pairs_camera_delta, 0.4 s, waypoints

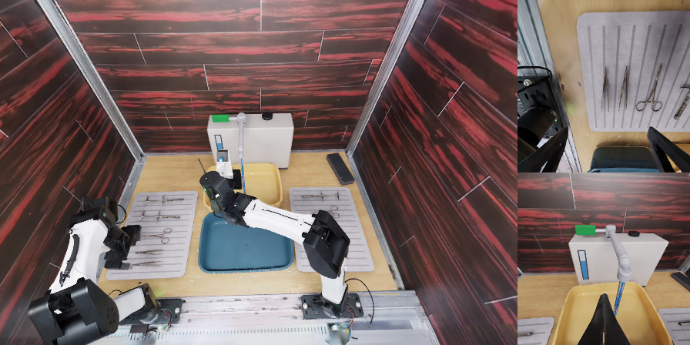R -104 -26 785, 3 -67 74, 100 2 -2, 0. L -433 277 768, 0 64 77, -3 -77 64, 94. Camera 894, 0 -63 -77

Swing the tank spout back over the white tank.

R: position x=+4 y=-56 z=+46 rotation rx=-0.4 ry=+0.6 rz=-0.7 | L: position x=+0 y=+0 z=+0 rotation rx=-0.2 ry=+0.0 rz=+0.2 grip=+1
